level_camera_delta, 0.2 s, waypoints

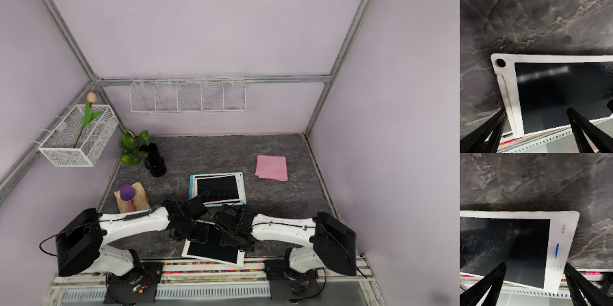R 24 839 204, -14 99 1, 98 14 -16, 87. L -144 842 229, 19 98 -6, 97 -20 -15, 90. Camera 874, 0 77 64, 100 0 0

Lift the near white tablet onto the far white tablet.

R488484504502500508499 L509480502502501495501
